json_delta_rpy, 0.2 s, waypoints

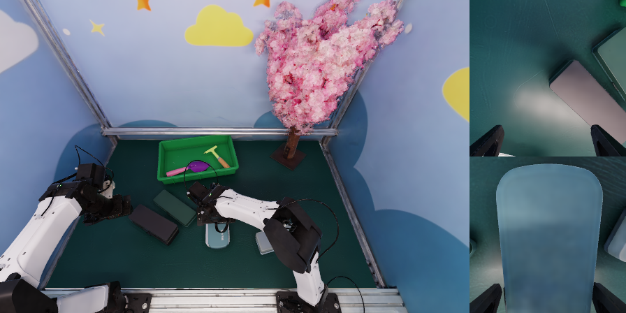R 278 0 43, 25 1 -97, 9 -100 1, 91. L 253 344 136, 24 6 -97, 30 -96 2, 91. Camera -58 -57 808, 65 -2 -76, -1 -100 1

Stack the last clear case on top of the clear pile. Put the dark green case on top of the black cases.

{"right": {"position": {"x": -2.0, "y": -1.9, "z": 13.4}, "rotation": {"roll": -0.3, "pitch": 0.4, "yaw": 0.0}, "grip": 1.00}, "left": {"position": {"x": 12.7, "y": -30.6, "z": -2.9}, "rotation": {"roll": 1.6, "pitch": 1.4, "yaw": 10.2}, "grip": 1.00}}
